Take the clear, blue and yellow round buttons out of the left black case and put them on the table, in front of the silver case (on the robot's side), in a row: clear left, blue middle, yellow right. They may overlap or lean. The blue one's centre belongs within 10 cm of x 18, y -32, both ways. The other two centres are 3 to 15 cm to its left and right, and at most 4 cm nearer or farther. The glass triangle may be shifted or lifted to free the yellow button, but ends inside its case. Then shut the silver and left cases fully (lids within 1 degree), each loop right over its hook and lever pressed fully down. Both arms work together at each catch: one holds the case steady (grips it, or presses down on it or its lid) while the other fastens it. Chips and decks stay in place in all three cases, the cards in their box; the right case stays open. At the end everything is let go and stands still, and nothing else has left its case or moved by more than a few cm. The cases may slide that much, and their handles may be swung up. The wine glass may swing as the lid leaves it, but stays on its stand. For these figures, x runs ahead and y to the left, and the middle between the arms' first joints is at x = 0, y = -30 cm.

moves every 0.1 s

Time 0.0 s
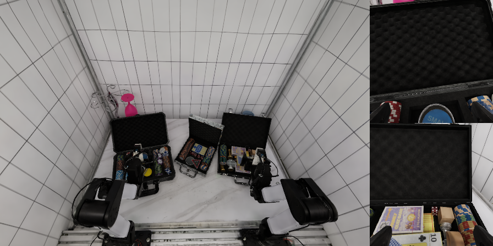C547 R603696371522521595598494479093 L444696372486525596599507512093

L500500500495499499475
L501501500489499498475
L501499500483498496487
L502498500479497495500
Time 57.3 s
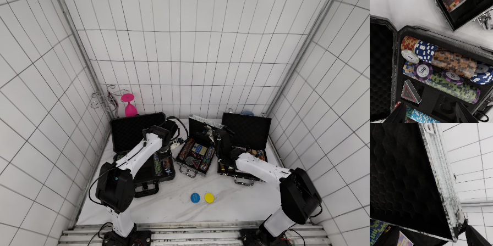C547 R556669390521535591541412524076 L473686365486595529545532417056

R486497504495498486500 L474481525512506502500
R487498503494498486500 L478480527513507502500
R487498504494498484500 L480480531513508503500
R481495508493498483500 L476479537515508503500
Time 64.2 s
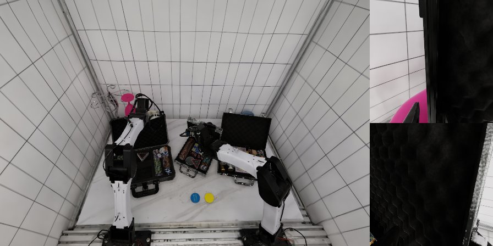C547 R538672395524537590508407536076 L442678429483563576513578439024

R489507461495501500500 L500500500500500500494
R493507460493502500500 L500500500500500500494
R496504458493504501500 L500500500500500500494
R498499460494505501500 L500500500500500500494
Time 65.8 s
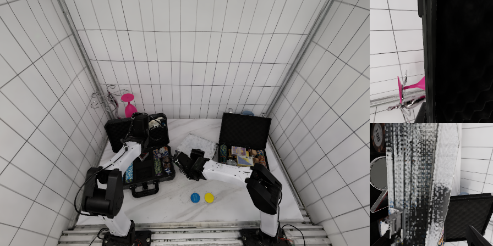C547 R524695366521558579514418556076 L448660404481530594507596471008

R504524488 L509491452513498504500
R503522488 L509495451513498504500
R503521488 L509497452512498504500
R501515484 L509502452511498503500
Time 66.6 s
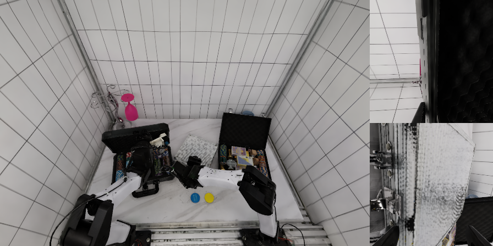C547 R520703360519559579516419557076 L453658380479504598501600496012

R508503488501502495500 L504509475502499501507
R507502488501502495500 L505509474502499501500
R507502488501502495500 L504509476
R508502489501502494500 L503508480501499501500
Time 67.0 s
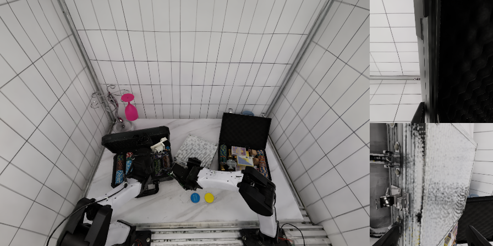C547 R519703357519559578516419557076 L455659374478499598500600501013

R508502491501502494500 L503508482
R508501492501502494500 L503508482
R507500492501502495500 L503508482500500501500
R507499492502502495500 L503508482
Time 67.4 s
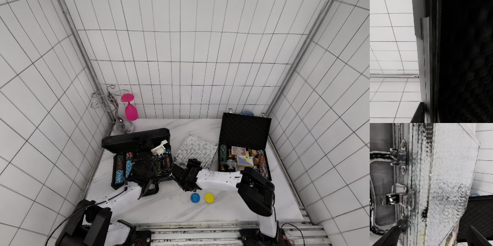C547 R519704356520560578516420557076 L455660372478498598499600502014

R507499493502501495500 L502507485500500501507
R508499494502501495500 L502506488
R508499495501501495500 L501505490
R509500495501501495500 L501505491
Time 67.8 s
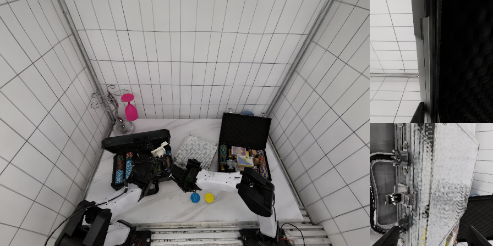C547 R519704356520559578516419557076 L456661370478496598499600503014

R509499495501501495500 L501504491
R508500496501501495500 L501504491
R507500496501501496500 L501504493
R505501497500501497500 L500502496
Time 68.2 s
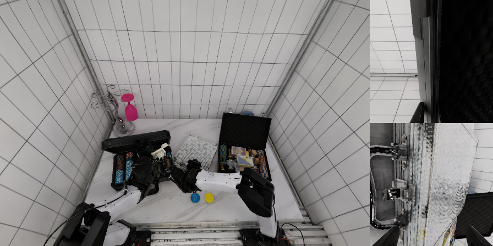C547 R520703355522558579514418556076 L456661368479497598499600503015

R504502498 L500502498
R503502499
R501502500
hold
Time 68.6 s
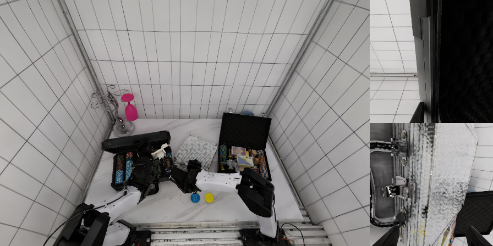C547 R521703355523557579514418556076 L456662368478497598499600503015

hold
hold
R500501500500500500460 L502502489495499499540
R500501500500500500460 L504503477490499498540
R500501500500500500460 L505509467484499496540
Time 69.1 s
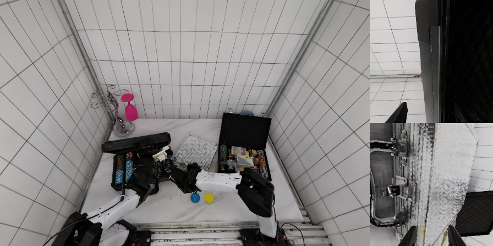C547 R521703355523557579514418556032 L459661363480501598498600498058

R500501500500500500464 L502519464479498494531
R500501500500500500474 L500524477481497496522
R511493500 L499531482480497495507
R522484500 L498534484481496494500
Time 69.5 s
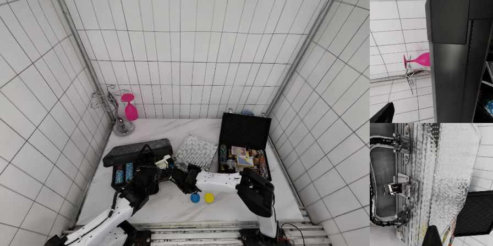C547 R523705354524558578511418557000 L460669353481522596499597478084

R521481500 L499524487486496493500
R520465504502500504500 L499525488487496492500
R522460508502500505500 L499524490487495491500
R518467506501500504500 L500515494491495491500
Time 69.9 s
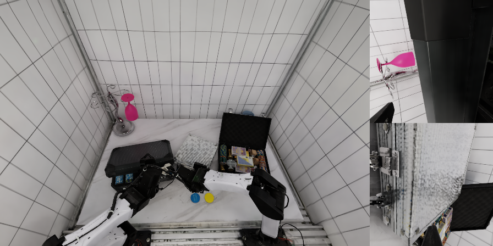C547 R530698354525557578512418556000 L460681348480540590501591460084

R510474506498503510500 L502517496491496491500
R500483505495506515500 L503520498490496490500
R495486505493508520500 L504524499490497490500
R491483508493511525500 L505524501492497491500
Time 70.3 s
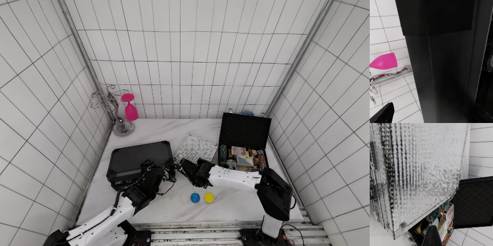C547 R533695356525562574523422558000 L460690345480552583503585448084

R488483508493512527500 L506523501494497491500
R487485508492513527500 L506524500495497491500
R486487507491513527500 L507517494497498491500
R485490507491513527500 L508508489500497492500
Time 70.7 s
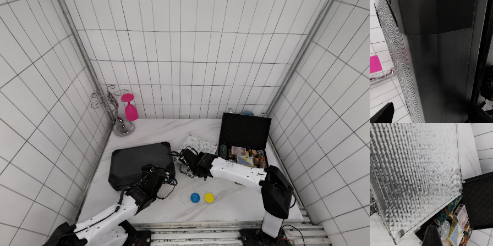C547 R530691360519571567548433557000 L461698342480559578505581441084

R485493506490513526500 L509498486502497492500
R485494506490512526500 L506493484503496493500
R484493506490512526500 L499484489502495495500
R484492507490512527500 L495475494500494497500
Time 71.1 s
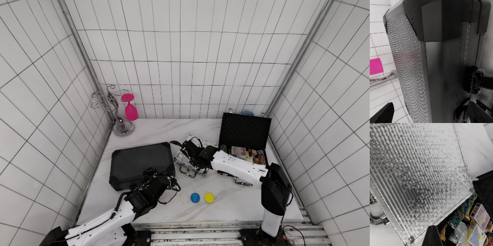C547 R528690362512580559569450553000 L464695337484558580507581442084

R483491508491513527500 L495477500500494498500
R482490508491513527500 L498482503501495497500
R481489508491512527500 L497495502500496498500
R481488507491512527500 L498498502500496498500
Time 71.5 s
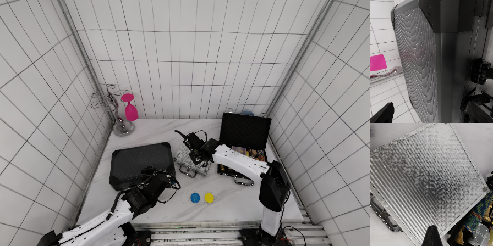C547 R525689365502586551584471545000 L463691336483558580508581442084

R481487508491512527500 L499496503501496497500
R480487508491512527500 L500496504501496497500
R480486509491512528500 L501496504501497497500
R480486509492512528500 L501496504501498497500
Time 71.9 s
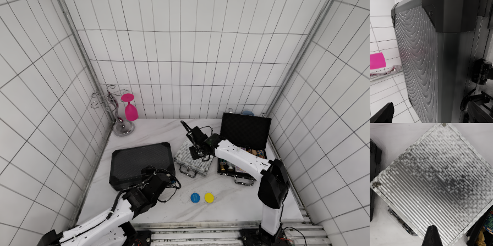C547 R523687368490589544594494534000 L463691336482558579511581443084

R479484510492512528500 L501497502
R477482511493512528500 L500498501
R478482510496508523500 L500499501
R480482510497507522500
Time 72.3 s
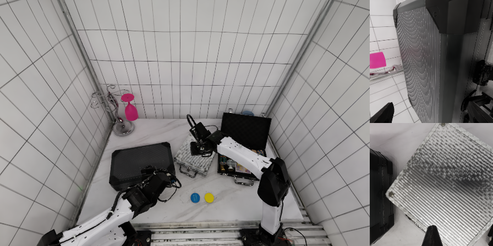C547 R521687369480590539597512522000 L463690337482558579512582443084

R481482510498506521500
R481481512498507521500
R482481512498507521500
R482481512498507521500
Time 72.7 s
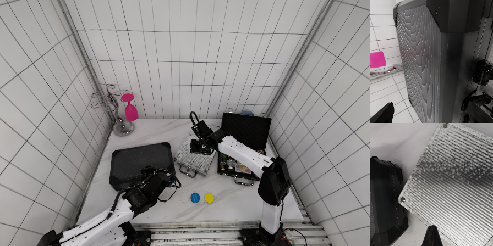C547 R519686371472588537596525512000 L463690337482558579512582443084

R482481511498506520500
R484483509500503516500
R486485507501501512500
R488486506502499509500
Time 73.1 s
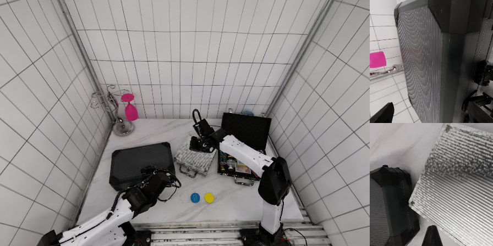C547 R517684372465586537593536504000 L463690337482558580513582444084

R490488505502498507500
R491488505502498507500
R491488505502498506500
R493489505502498505500
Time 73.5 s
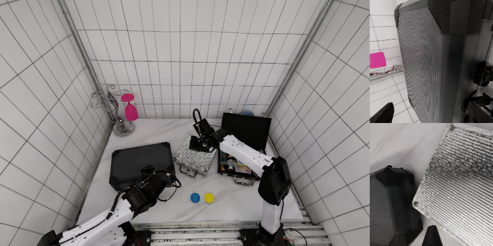C547 R516684373463585537592539504000 L463690337482558580513582444084

R495490504502499504500
R496492503502499503500
R498495502
R499497501
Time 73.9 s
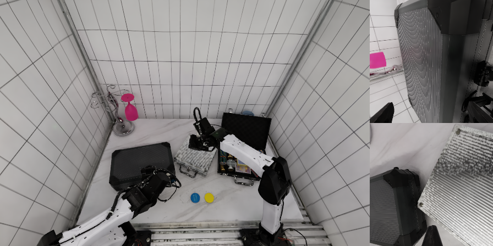C547 R514682373459583537591542506000 L463690337482558580513582444084

R500498500
hold
hold
hold
L499501499500495498460
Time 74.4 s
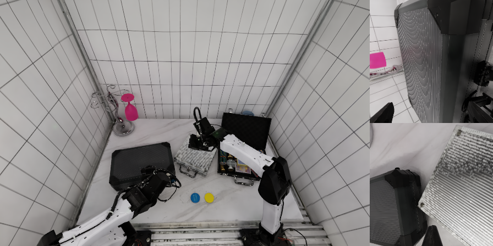C547 R514682374459583537590542506000 L463690337482558580513582444075

L498502497500490496460
L497503495500484492478
L495501494500479490500
L494499494501476488500
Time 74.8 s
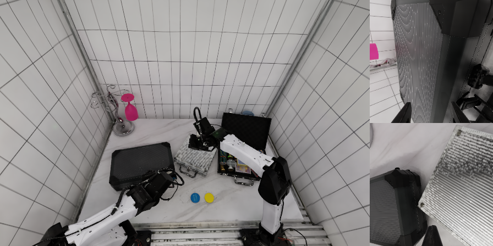C547 R514682374459583537590542506000 L464692336477561576526579445044

L492499493502474488500
L490500491502473488500
L489500490502472489500
L489500490502472489500
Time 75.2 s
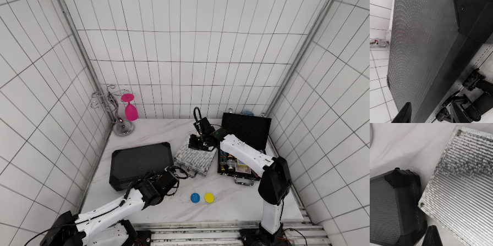C547 R514682374459583537590542506000 L463692334468564569549574454044

L489500490502472490500
L489500489501473490500
L489501489501473490500
L490502489501474490500
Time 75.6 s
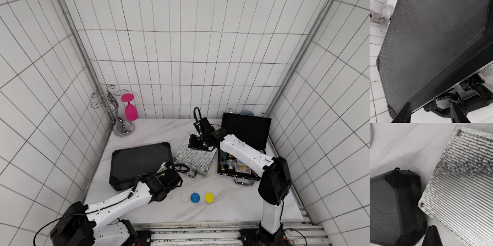C547 R514682374459583537590542506000 L462693333460568562568567470044

L490503488500474490500
L490504488499474490500
L490504488499473489500
L489506487498473490500
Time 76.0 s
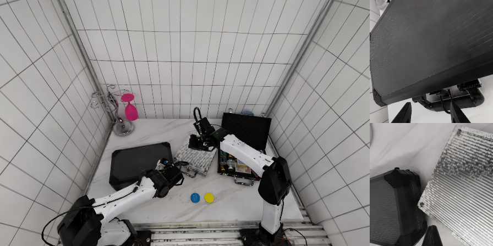C547 R514682374459583537591542506000 L462694332456572554580558487044

L489508485498474490500
L489511484497474490500
L489513484497474490500
R486501497 L490514485497475491500
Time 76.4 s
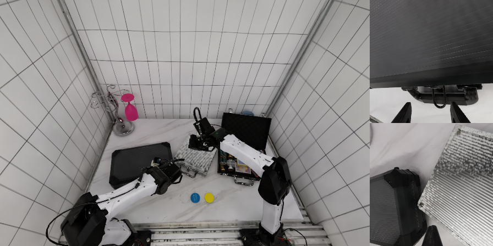C547 R514682373459583537591542506000 L460698329455579542589545510044

R471502494 L491515486497475491500
R472503496 L492511488497481494500
R463506496 L492510488497484496500
R462513498499503499500 L492510488497486497500
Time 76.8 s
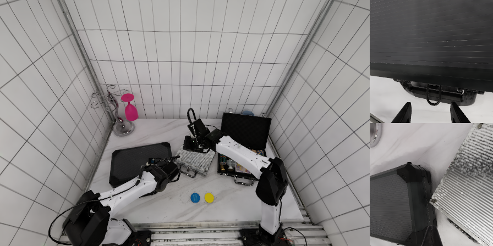C547 R505680370456582537590544509000 L459700328457584534590535527044

R458517498499504498500 L492511488496485497500
R469516498498504498500 L492510489496489499500
R469515497498504498500 L492508490496493501500
R468514498498505497500 L493506490496496502500
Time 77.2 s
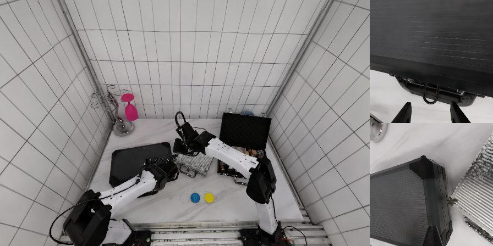C547 R494682368456581537589544509000 L459702327459586530589530535044

R462515498499505497500 L492505491496497503500
R463524494498504497500 L492504491496498504500
R469532492497504496500 L492503491496498504500
R484536497497504496500 L493503492496499504500
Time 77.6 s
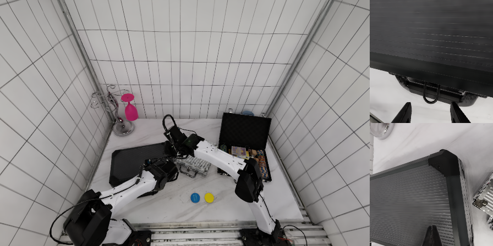C547 R482685365456581537589544509000 L459703326458586529588530537044

R494536503498505496500 L494502493496499504500
R499531505499504497500 L495501495497500503500
R499528505500504497500 L497500497
R499526505500503498500 L498499499
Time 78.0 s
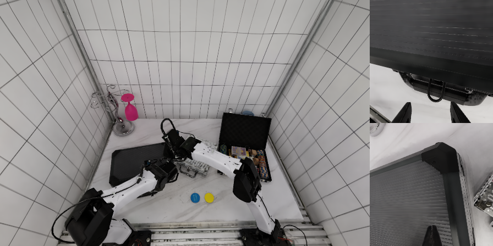C547 R481690365457582537590543508000 L458703325456586526587533536044

R499525505500503498500
R499525504499503498500
R499523504499503498500
R499520504499503498500
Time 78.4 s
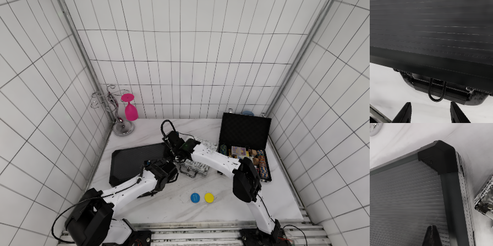C547 R481692365457582538590544508000 L458703325456586525587534536044

R499520503499503498500
R502527500499503497500
R506535498499503497500
R508538496499503497500
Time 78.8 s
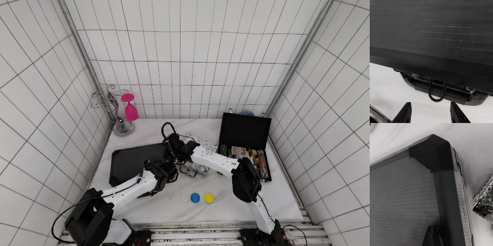C547 R482696365456582538589544508000 L457703325456586525587534536044

R507531495499502498500
R508535494498502496500
R508536494496502494500
R510539493495502493500
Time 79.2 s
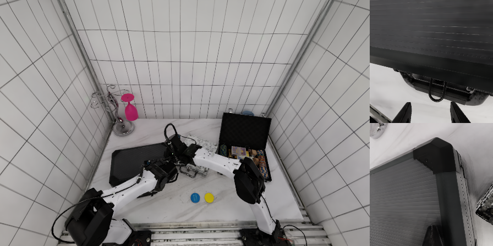C547 R481696365453578541587548509000 L457703325456586525587534536044

R511542491494502492500
R513544490494502491500
R514547489493502490500
R515549488492502489500
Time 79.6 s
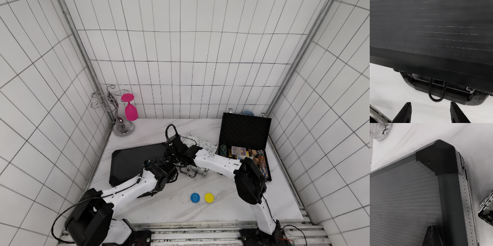C547 R481696366450575543585551511000 L457703325456586525587534536044

R516551487492502488500
R517551487491503488500
R517550487491502487500
R517550487491502487500
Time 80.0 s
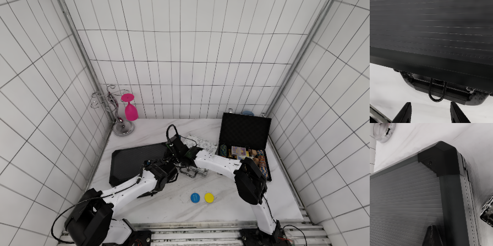C547 R480696366449574544585552511000 L457703325456586525587534536044

R517550486490502486500
R517550486490502486500
R517550486490502486500
R517550486490502486500
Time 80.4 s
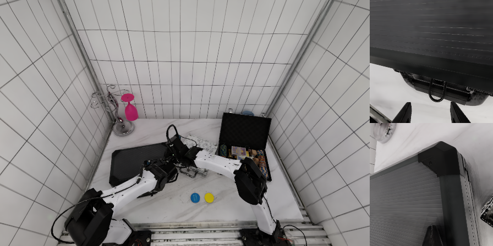C547 R480696366449573544584552511000 L457703325456586526587534536044

R517549486490502486500
R517550486490502486500
R517550487490502487500
R517549486490502487500 L491508501
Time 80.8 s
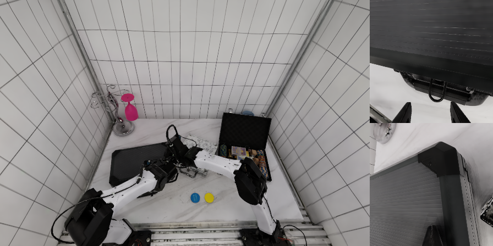C547 R480696366449573545585552511000 L457703325456586526587534536044

R517550486490502487500 L482517502
R518550486490502486500 L477522503
R518550486490501486500 L482522507
R518550486489501486500 L492515516502503499500
